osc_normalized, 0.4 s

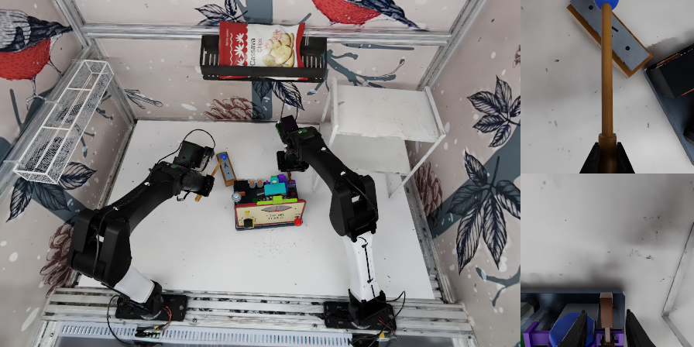R 461 -102 89, 26 4 -97, 13 -99 -1, 33. L 366 183 111, 41 -14 -90, -33 -94 0, 14. Camera -108 -19 932, 54 2 -84, 4 -100 0

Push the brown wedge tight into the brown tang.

[0.012, -0.003, -0.055, -0.004, 0.002, -0.006, 0.40, 0.000, 0.000, 0.000, 0.000, 0.000, 0.000, 1.00]
